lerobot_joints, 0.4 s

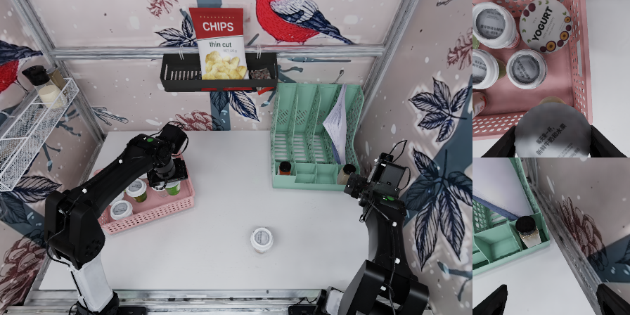R joints -27 72 53 -22 1 0, 331 -471 187, 66 -34 -67, -45 -89 0, 85. L joints -24 107 97 -65 -12 -38, 386 165 161, 31 10 -94, 25 -97 -2, 67. Camera -124 -59 875, 64 0 -76, 0 -100 -1
{"right_j1.pos": -26.9, "right_j2.pos": 71.9, "right_j3.pos": 52.9, "right_j4.pos": -22.0, "right_j5.pos": 0.9, "right_j6.pos": -0.1, "right_grip.pos": 99, "left_j1.pos": -24.4, "left_j2.pos": 106.9, "left_j3.pos": 96.8, "left_j4.pos": -64.9, "left_j5.pos": -12.2, "left_j6.pos": -37.5, "left_grip.pos": 78}

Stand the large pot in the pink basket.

{"right_j1.pos": -26.9, "right_j2.pos": 71.9, "right_j3.pos": 52.9, "right_j4.pos": -22.0, "right_j5.pos": 0.9, "right_j6.pos": -0.1, "right_grip.pos": 100, "left_j1.pos": -24.0, "left_j2.pos": 108.5, "left_j3.pos": 80.7, "left_j4.pos": -46.2, "left_j5.pos": -11.7, "left_j6.pos": -37.0, "left_grip.pos": 74}
